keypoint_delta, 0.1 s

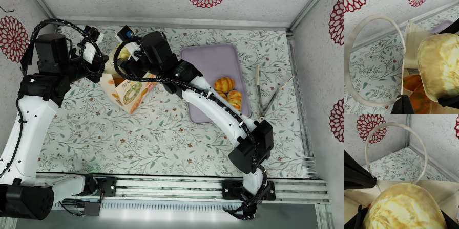R -136 598 383, -72 46 52, 58 1 81, 77. L -211 600 371, 43 60 67, 84 2 -55, 2. Camera 874, 1 96 29, 100 -1 0

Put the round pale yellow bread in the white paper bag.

R502493497502497509497496499 L500500500496500503504500498
